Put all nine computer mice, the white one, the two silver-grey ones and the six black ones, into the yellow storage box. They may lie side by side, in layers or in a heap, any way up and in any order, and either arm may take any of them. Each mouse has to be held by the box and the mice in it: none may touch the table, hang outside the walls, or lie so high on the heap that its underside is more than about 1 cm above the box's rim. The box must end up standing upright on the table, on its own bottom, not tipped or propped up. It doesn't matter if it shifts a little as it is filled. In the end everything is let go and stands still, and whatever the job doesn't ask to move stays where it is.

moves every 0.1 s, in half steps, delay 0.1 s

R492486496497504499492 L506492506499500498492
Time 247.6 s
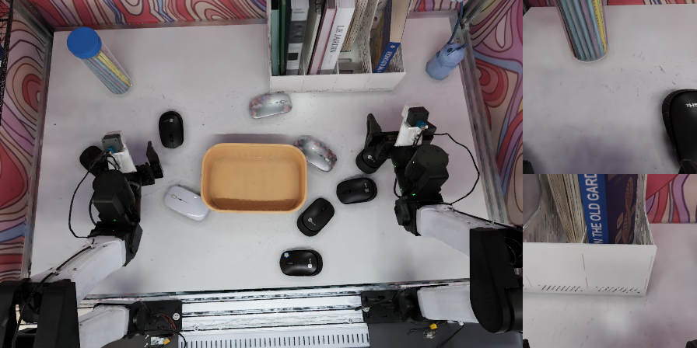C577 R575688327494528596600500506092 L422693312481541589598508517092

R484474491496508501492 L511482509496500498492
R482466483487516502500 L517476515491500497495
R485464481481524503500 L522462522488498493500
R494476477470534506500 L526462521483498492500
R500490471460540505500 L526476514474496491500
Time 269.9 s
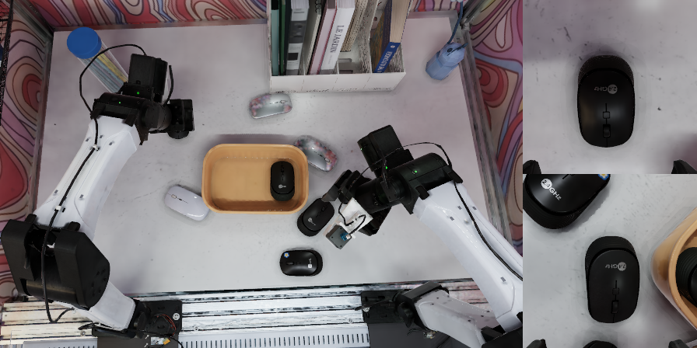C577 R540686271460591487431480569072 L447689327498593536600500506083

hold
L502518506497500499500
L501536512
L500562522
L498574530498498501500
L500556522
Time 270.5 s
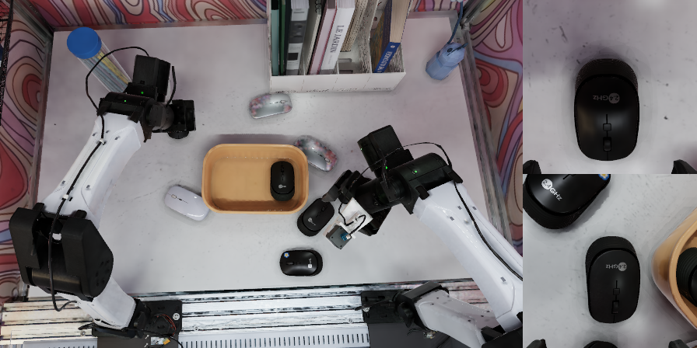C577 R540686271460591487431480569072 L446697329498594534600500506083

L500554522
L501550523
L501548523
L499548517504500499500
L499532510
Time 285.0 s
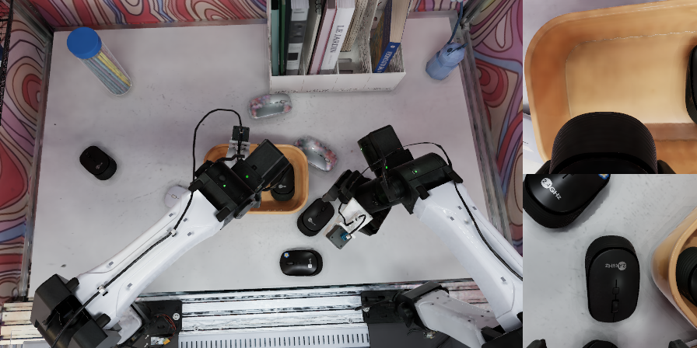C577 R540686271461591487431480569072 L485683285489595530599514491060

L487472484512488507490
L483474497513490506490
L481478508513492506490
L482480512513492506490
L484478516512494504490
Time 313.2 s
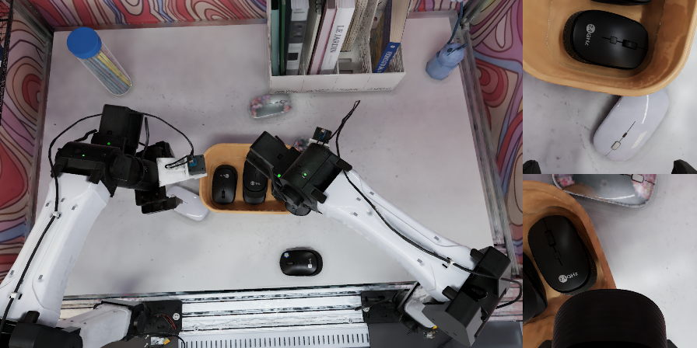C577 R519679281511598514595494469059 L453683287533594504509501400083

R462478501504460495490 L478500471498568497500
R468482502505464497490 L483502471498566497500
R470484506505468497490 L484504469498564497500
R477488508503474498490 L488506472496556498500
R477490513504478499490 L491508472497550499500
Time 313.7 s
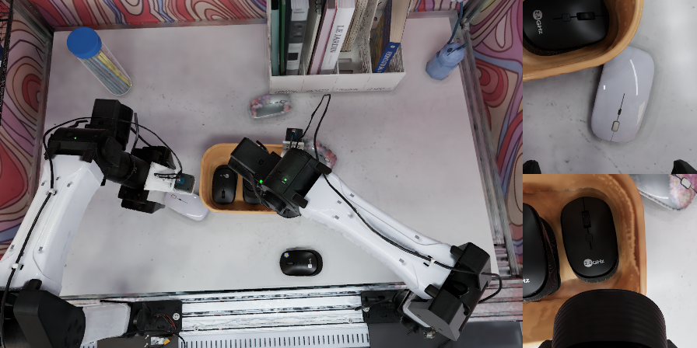C577 R513680281510598515599491491059 L448686284532594491472501404083

R485488510506484501490 L493502476497534499500
R486490512507490503490 L499502477497522499500
R488490515508494504490 L503504476494512499500
R491496516507498503490 L505510475493508500500
R493496514507500503490 L506510477493506500500
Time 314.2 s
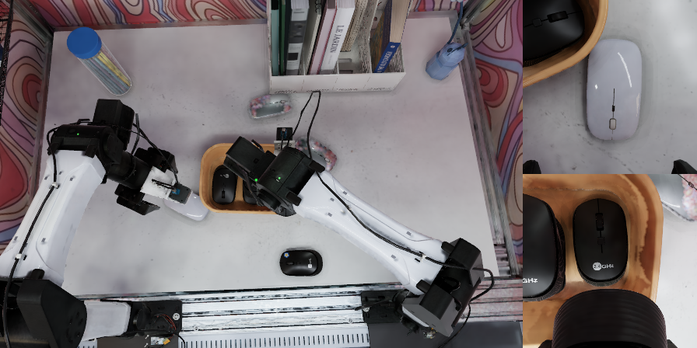C577 R512681282509598515600491498059 L447688284530595489459502409083

R496500515506500501490 L507512478493504500500
R496502515507500503490 L508514483494502499500
R497502514 L508514480494502499500
R498498511 L508510480494502499500
R497492509 L508502483494502499500
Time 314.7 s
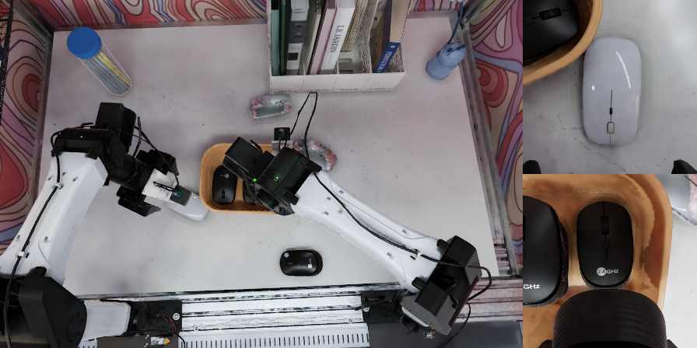C577 R511683283509598516600491499059 L447690283530595489459503409083

R498492508 L508500483493502500500
R500490507 L508498480492502498500
R500492507 L508498480492502498500
R501492504 L507498481492500498500
R499492503 L505498482493500500500
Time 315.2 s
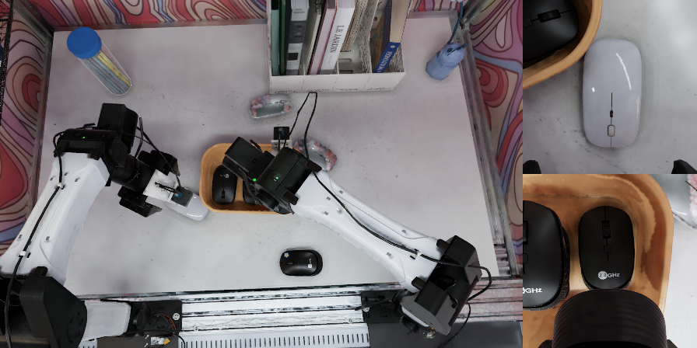C577 R511683283509598517600491499059 L448690283530595488458502409083

R499492503 L503498486
R498492501 L502500492
R498492501 L501500494
R498494501
R498492501
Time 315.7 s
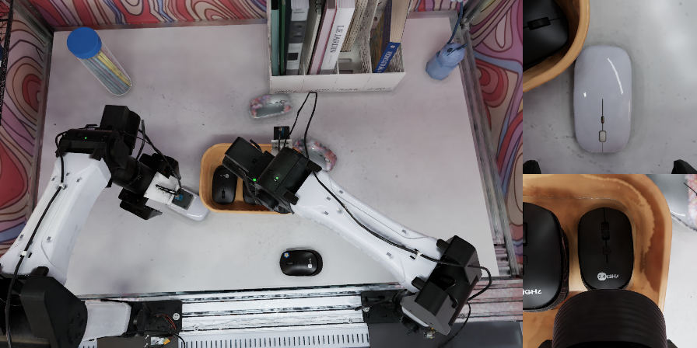C577 R511683283509598517600491498059 L448690281530594485457499410083

R498494501
R498494501
R498494501
R498494501
R498494501
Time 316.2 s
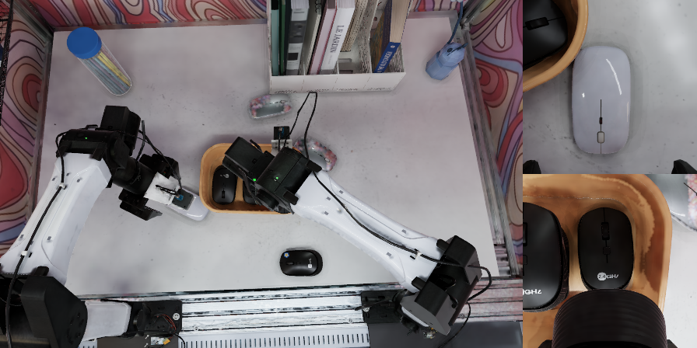C577 R511683284509598518600491498059 L448690281530594485458499409083

R498494501
R498494501
R500496500
hold
hold
hold
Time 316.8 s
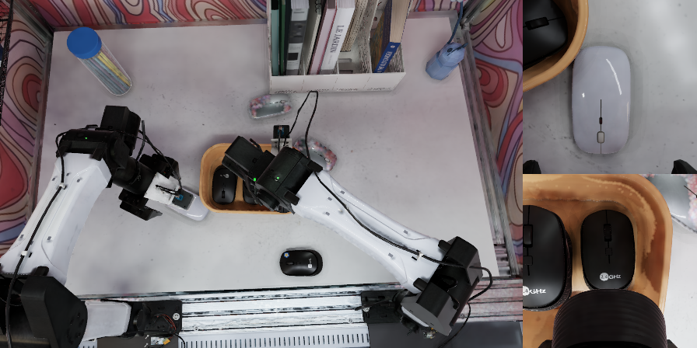C577 R511682284508598518600492498059 L448690281530594485458499409083

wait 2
R505514504 L509514496499502498492
R509526511497500499490 L518528491499502498492
R512548518495500503490 L527554489499502498495
R513566523494498506490 L532570493
R506556516494496506490 L522554504
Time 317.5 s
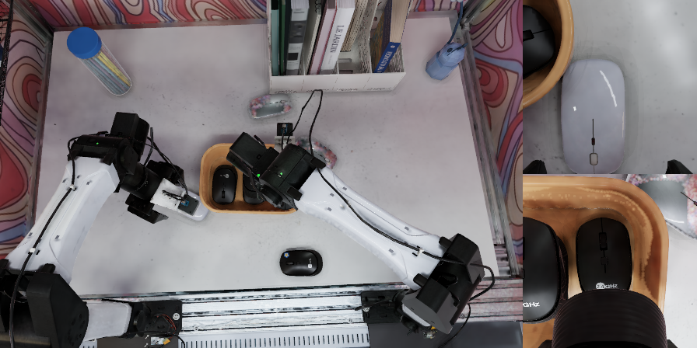C577 R513686287509598518600492496059 L452697277530594482456497410076

R493556514497492509490 L521556513
R483560518498490511490 L519562518
R486570514498490511490 L517564515
R488572515497492509490 L514558514502498499500
R485564510496492508490 L508540519
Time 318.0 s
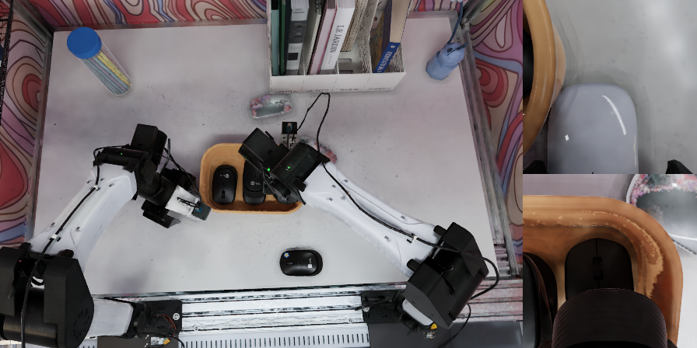C577 R514695291503598519600497497059 L455707277530594483456498410076

R483556507496492505490 L506530516
R486548500495494503490 L503522512503500498500
R492544496493494500490 L502520506
R496540491492494498490 L501518504
R496538491492494498490 L501516502
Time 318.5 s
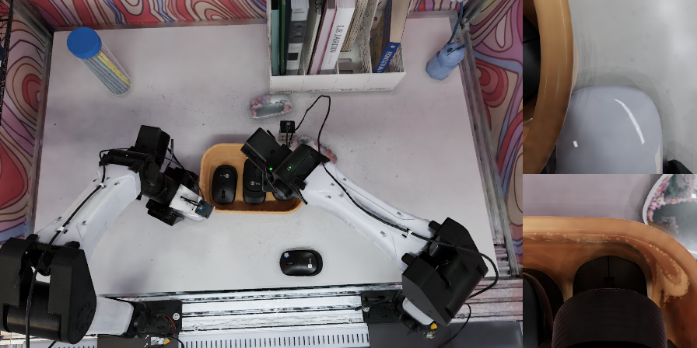C577 R512697293499598521600501498059 L456709279531594487457502410076

R498538489491496497490 L501514502
R499538488491496497490 L500514500
R502534489491496497514 L499514498497500502460
R502520492494498499509 L499514498497500502460
R498506497498498501508 L500510500498500501460
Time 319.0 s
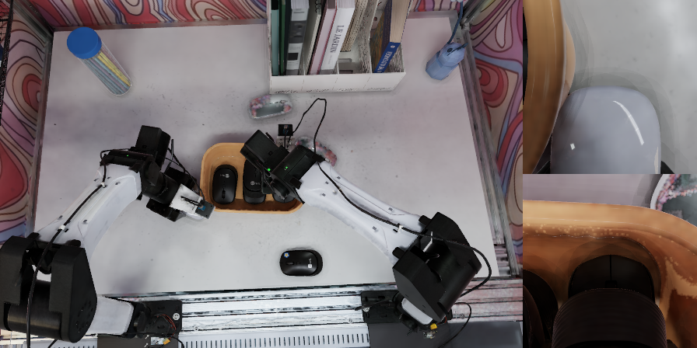C577 R512702292500598518600500500069 L456709279531594486457502410057

R502504496 L498510501498500501460
R503502498 L498510501498500501460
L498510501498500501460
L498510501
R499474498501502502500 L498510501
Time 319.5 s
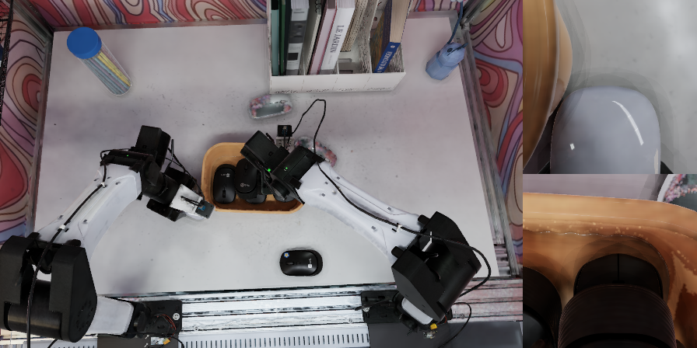C577 R512702291499598518600501501068 L456710279531594486457502410057

R496450498504502502500 L498510501
R497422495 L499488503501500502490
R496396493505504504500 L500468507503500501490
R504388495509500503500 L500442507
R516392494510498501500 L499416506
R526414492508494497517 L490402499507492500490
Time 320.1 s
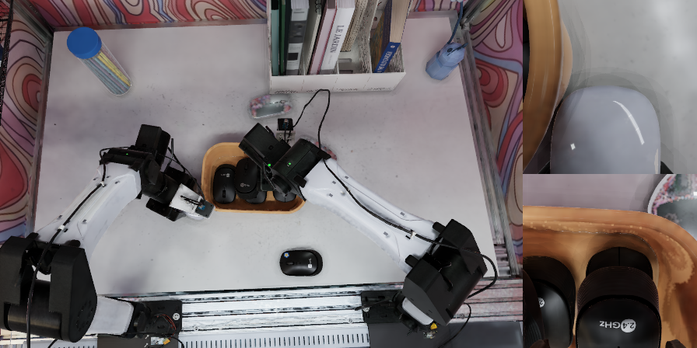C577 R512690291498598519600502500068 L456706280531594485456500410057

R530430494507490496517 L479400487507486500490
R529444497509486496509 L479410483504476499490
R527448501512484499500 L481420482500468500490
R531452506514482500500 L488432486497460499490
R537460504514482500500 L495438489497454499490
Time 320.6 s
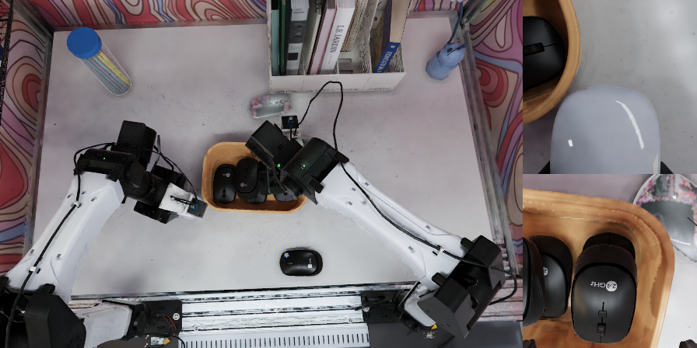C577 R516683290498598520600501509084 L454693277532594491467502406057

R538468506514478500500 L502440496499448498490
R535470510518476502500 L507444500501444497490
R533470514519476504500 L512446504502442496490
R531470518522474504500 L518450505502440496490
R528472520523474506500 L523456506502440496490
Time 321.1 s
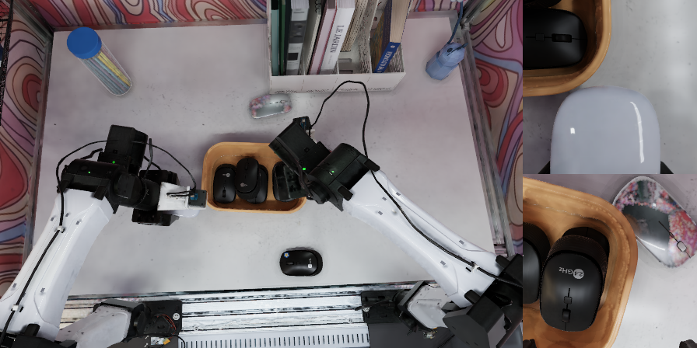C577 R524681289495597524598499522084 L455686276534594499498500400057

R528476520523472506500 L523460509503440498490
R527478523523472509500 L521464513503438498490
R524478522524470511500 L518468517504438499490
R522480522522470512500 L518472519506436501490
R519480521522468512500 L518472524507436503490
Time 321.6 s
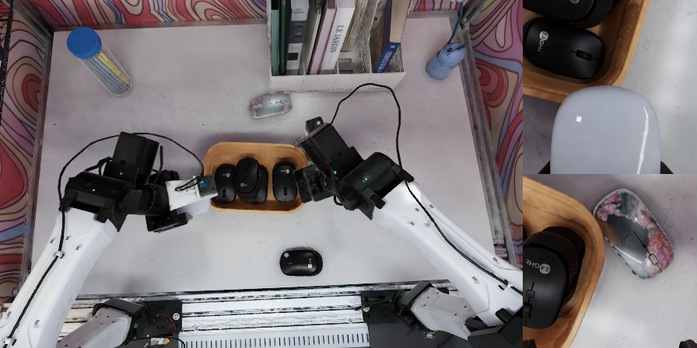C577 R533682291490595530593498536084 L462681275534594507530496405057

R516480523522466514500 L519474526508434502490
R516482523522466514500 L517472529511434502490
R514482522522466514500 L517470532513432501490
R512482521522466514500 L516470535513432501490
R509484521522466514500 L517470537513432501490
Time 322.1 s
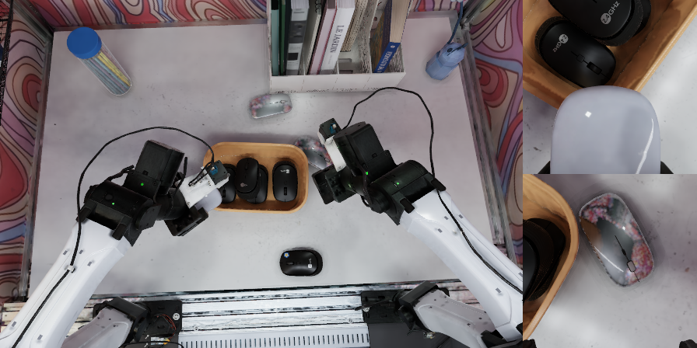C577 R540684293481592534586499550084 L467681275527595514560495420057

R509484521523466516500 L518468541516432502490
R508484519523466516500 L519466547517430501490
R506484520521466517500 L520466552517430501490
R502484521521466517500 L520468552517430501490
R499486520520466516500 L518468553519430499490
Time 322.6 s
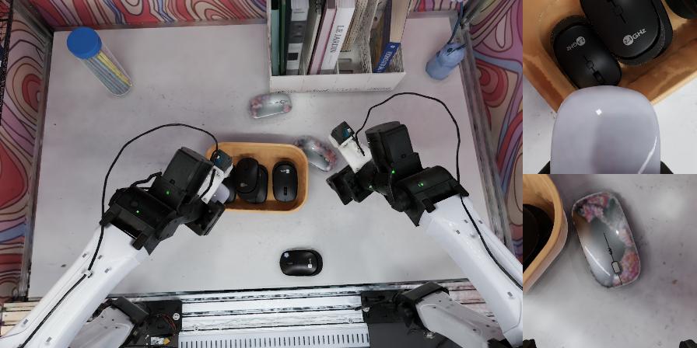C577 R546686295471589535578501563084 L473680276518596521584496446057

R497486517520468516500 L516470549519430499490
R495486518520470516500 L514472550519432499490
R492490517517472515500 L510476551519434499490
R489492517517474515500 L506478549517438501490
R485498517513476513500 L501482545517446501490
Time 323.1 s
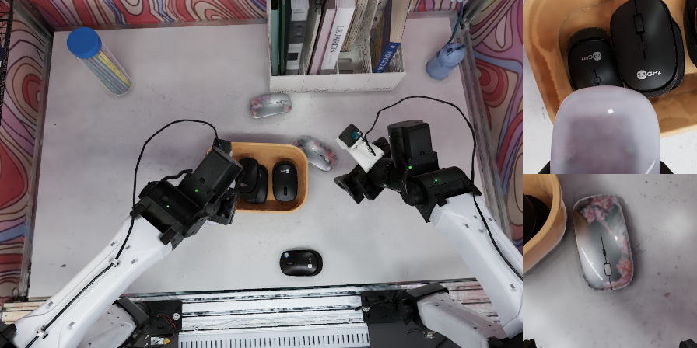C577 R549688297461585535568501573084 L477681280507596526598498478057

R481504515512478511500 L499484542518452502490
R477506516509484511500 L495486539518466502490
R477502516508488509500 L493486540518476502490
R477500516508492509500 L493484540519484499490
R478496514508494509500 L495482539519488499490
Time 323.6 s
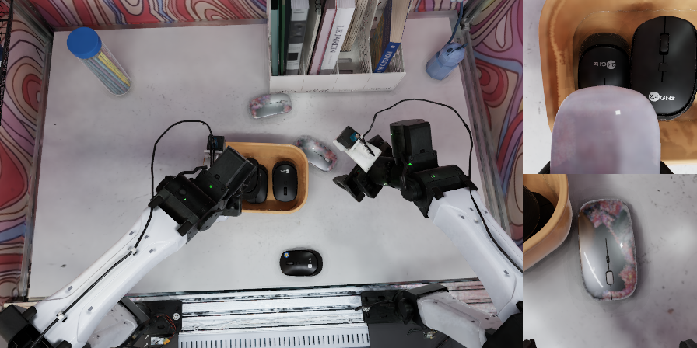C577 R548692298457584533562501578084 L477684282502596527600500495057

R478494514508496509500 L497486538517492501490
R479496516507496507500 L495492539518494502490
R479496516507498507500 L494492538517494503490
R481494511507498507500 L492488534517494503490
R483490507504498507500 L489486531515494504490
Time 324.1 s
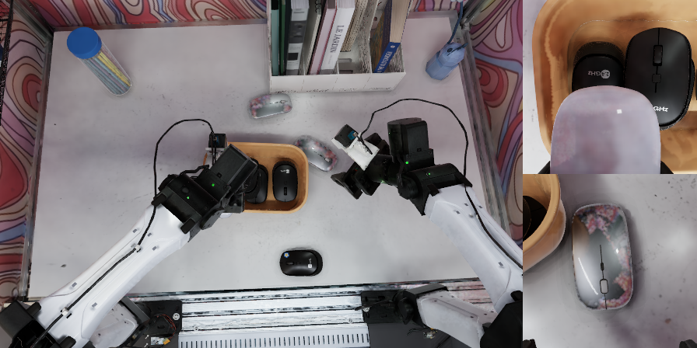C577 R547693300456583535562500579084 L479685283503596528600498496057

R484488506504498507500 L488486529515494504490
R486486507504498507500 L487486528515494504490
R486486507504498507500 L488484529515494504490
R484486506504498507500 L488486525514494503490
R489488505503498505500 L491488518511496502490
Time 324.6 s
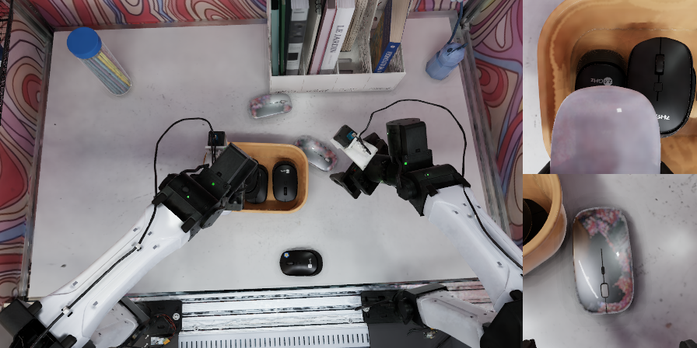C577 R546693300455582536561500579084 L478684286501595532600500497057

R493490504 L496490512507498500490
R498492504 L499492506
R498494504 L500494500
R499494503 L502494499
R499494503 L502494499
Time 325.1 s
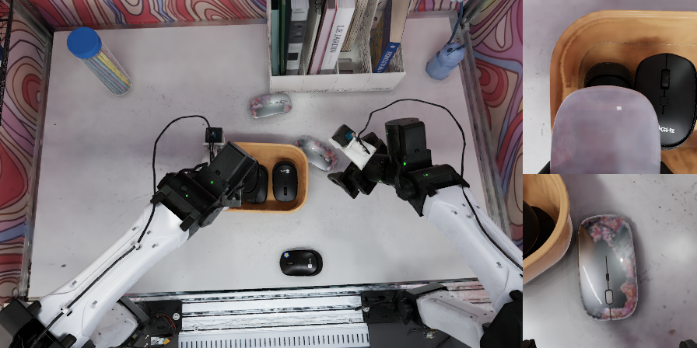C577 R545692301453581536561500579084 L477684287500594535600501499057

R499494503 L502494499
R499494503 L502494499
R499494503 L502494499
R499496503 L501496497
hold
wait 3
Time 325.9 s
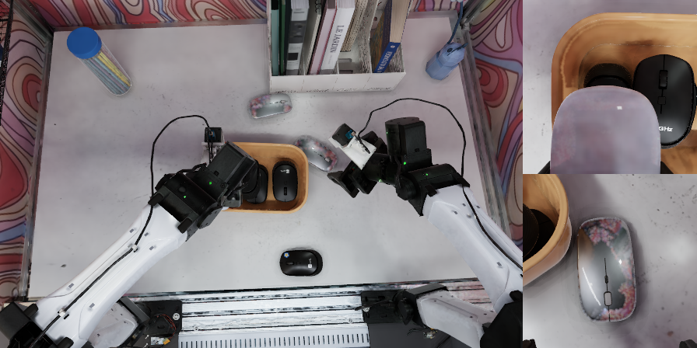C577 R545692301453581536561500579084 L477683287500594535600500499057

hold
R492516506497498499500 L501514504497500502490
R482532509496494498500 L498526511
R467556519496490498500 L500546522
R462576525494488499500 L502568532495502503490
R474560522497490499500 L504566524493504504490
R476550525503492501500 L507568522494506502490
R476542528507492503500 L511566524497506499490
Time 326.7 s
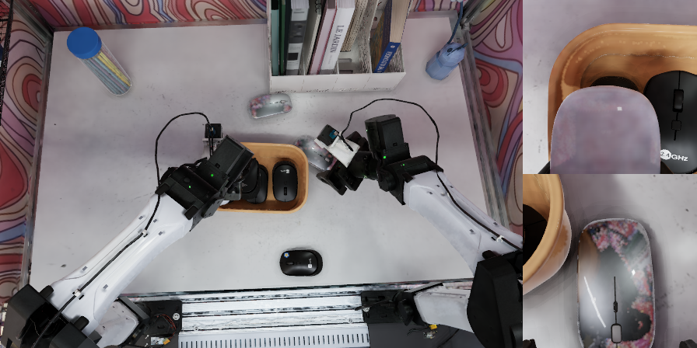C577 R540702304452582530557502582084 L476690292499594534600501500057

R474544527507492503500 L512568526497506499490
R481544518504492502500 L511572524497506499490
R489532512504494502500 L510558515497506499490
R493524507 L508546512
R497522502 L508534509
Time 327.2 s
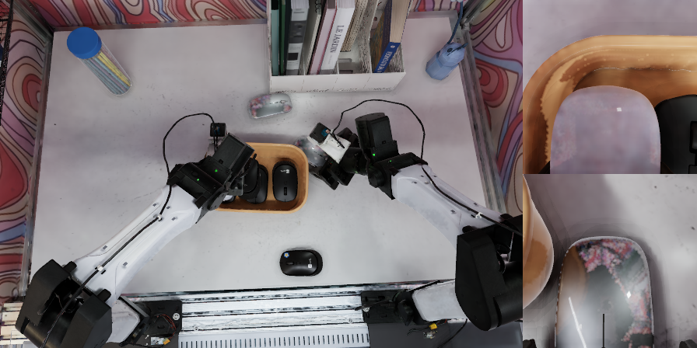C577 R536707308450580533555500584084 L477698295500594535600500499057

R498524497 L506530506499504498490
R498524494 L504528499
R500524493 L502528496
R501524490 L503526493494504502490
R501522490 L503526493495504503490
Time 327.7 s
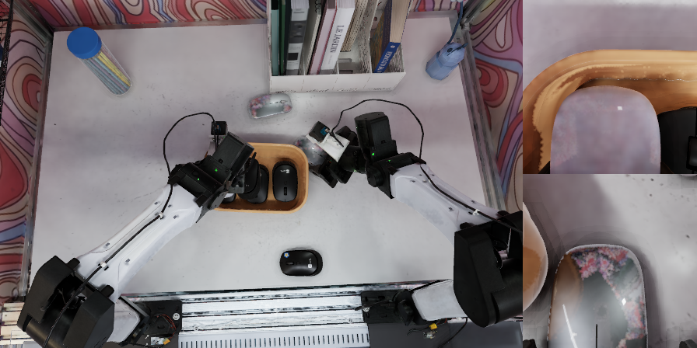C577 R536707309450580534554499584084 L478698297502593537600499498057

R501522490496496498460 L503524493495504503514
R501520490496498498460 L501520494494502502508
R502514492498498497460 L502510496497502499507
R503514491498500497460 L499506496
R503512491496500498460 L499502496
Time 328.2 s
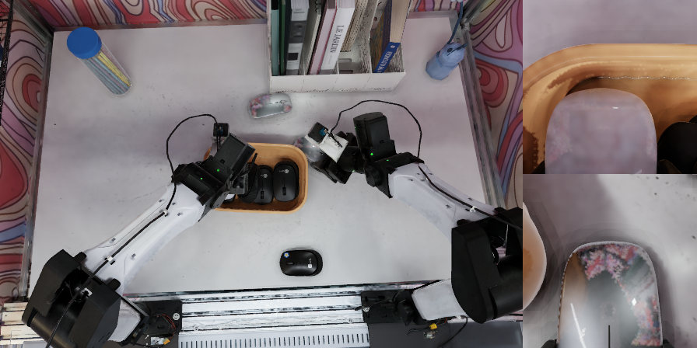C577 R535708309449580533553499585056 L478701297501594535600499497065

R505512489496500498460 L499502496
R505514489 L499502496
R505512489 L501476494502498499500
R505512489 L503452493503498498500
R507488496498500497490 L499424488504496499500
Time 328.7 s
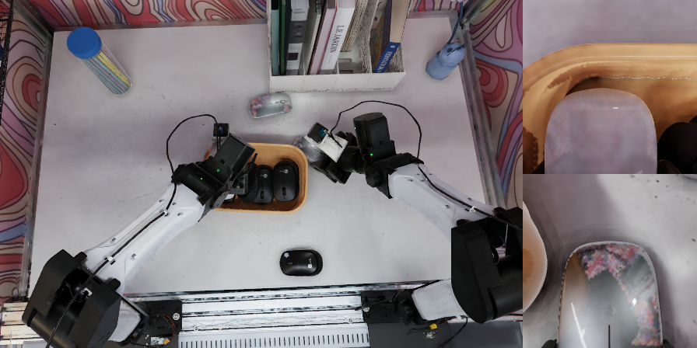C577 R535708309449579533553499585056 L478701296502594535600499497065

R507464500502500499490 L496396486506494498500
R510438501 L497388495509504499500
R511412502 L497394502509512499500
R514388514506512501490 L497418514511524502506
R517376522508520502490 L501434523511536505506
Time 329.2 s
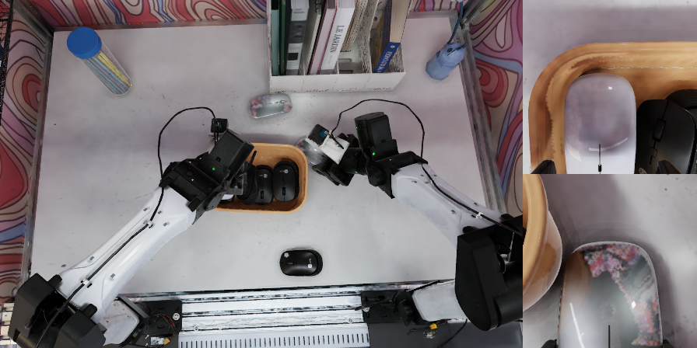C577 R536703307450581530552500586056 L479688295503593535600500491066

R508384509507528503490 L503448537513544506500
R501398497504532502490 L503450548516548506500
R489412483501538502490 L507458558518552505500
R479416476502542503490 L514462565519554504500
R472418473503550505490 L520468573521556503500
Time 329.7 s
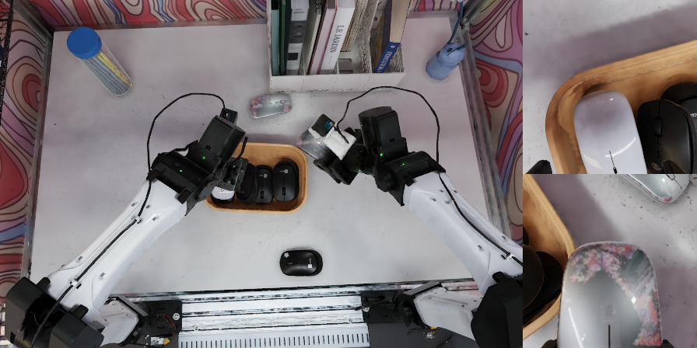C577 R533689304455581537563500578056 L478685300509593537593505464070

R471420471504556507490 L522472577522558500500
R471428467503562505490 L525472582525558498500
R474434464503566505490 L528472585526558495500
R475438466503572505490 L529474587527560494500
R476432471506574506490 L532474587526560492500
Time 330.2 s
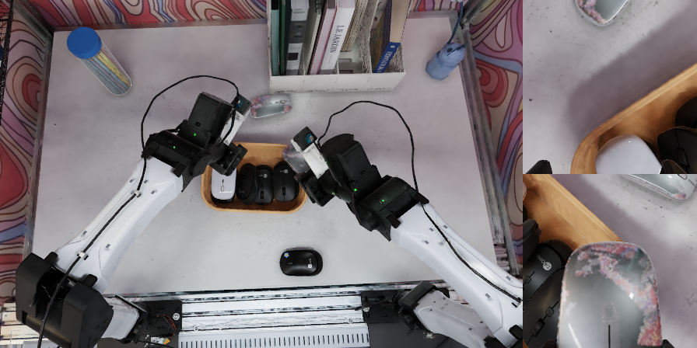C577 R523683292466583544580500561056 L480686312521590538576509436070

R476428475510576508490 L532476584526560492500
R479434476512576507490 L534476583527562489500
R484450477509576506490 L535478578527562489500
R489460476507574503490 L534480573526562488500
R498464482509570503490 L534482566524562486500
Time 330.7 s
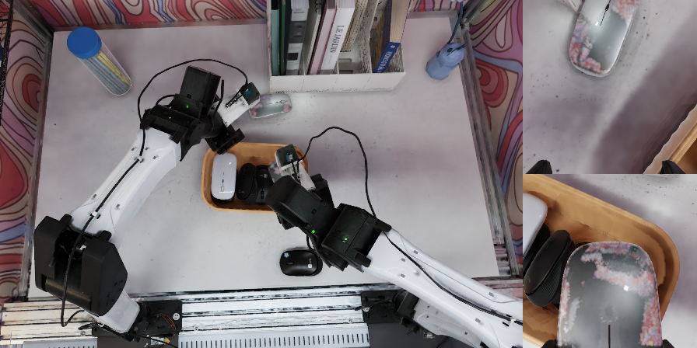C577 R512678281483584552595500532056 L483689325536587535550513414070

R501464487511566502490 L534482559523558487500
R512464499512552504490 L528478542519544489500
R516468506514544503490 L530480531517538489500
R518470509514538503490 L527482523512534489500
R512470511514532503490 L524484522511528491500
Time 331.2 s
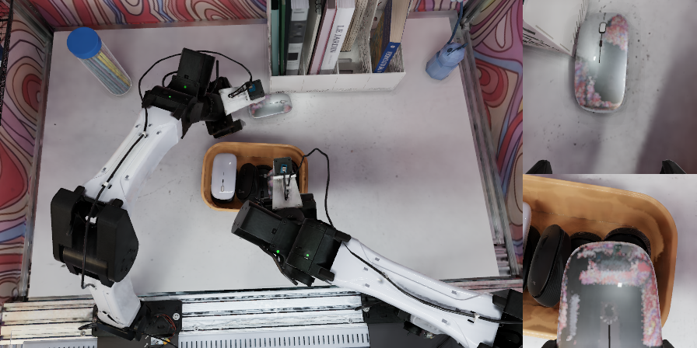C577 R511679276498584554600498507056 L488691332549582529525519405070

R509472518514524503490 L518488519507518493500
R513474523514518503490 L515488512506510494500
R513476527515514504490 L517488511506506494500
R513476527514512503490 L516484513506504494500
R510482529514510503490 L517488515506504494500
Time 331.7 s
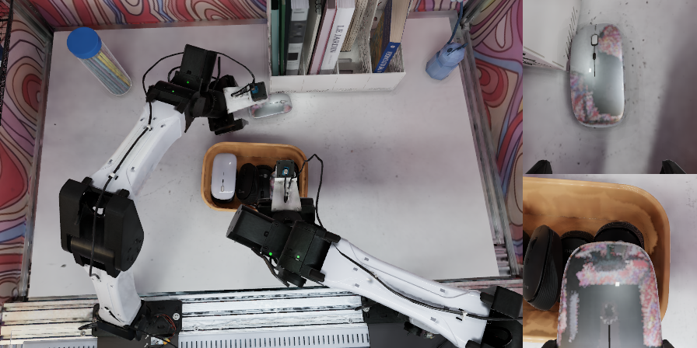C577 R510680276501584554600498502056 L489693333551582526519519404070

R508486531514510503490 L519490518506502494500
R510486529514510503490 L518486519507502493500
R511484527514510503490 L516478521509502492500
R509478525514508503490 L517474518509502492500
R509476525514508503490 L516474516507500493500
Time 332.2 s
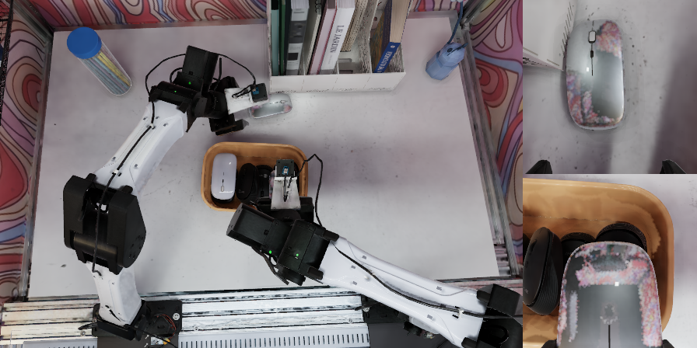C577 R510681277500584554600499501056 L489695334552582526518519404070

R511474524513508501490 L514474514507500493500
R513476523513510501490 L514474514507500493500
R511476519513508501490 L513476513506502494500
R507478514510506501490 L511482509504500495500
R503482508507504503490 L508490504
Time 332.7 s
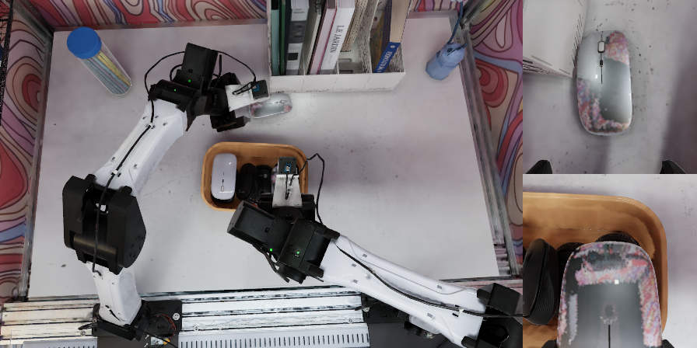C577 R511680279503582557600498499056 L491691336554579529518522404070

R501484504 L503502498
R497486502 L501504497
R496488501 L498506497
R497490499 L497504499
R499494498 L497504499
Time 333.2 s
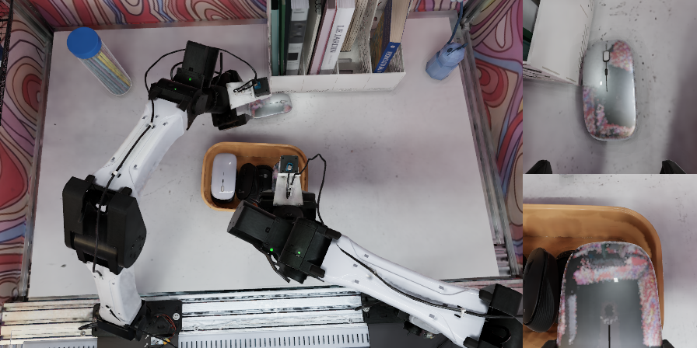C577 R511679280502581559600499497056 L491691336554579529519522404070

L497504499
L497504499
L497502499
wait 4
R482504502
R467504508
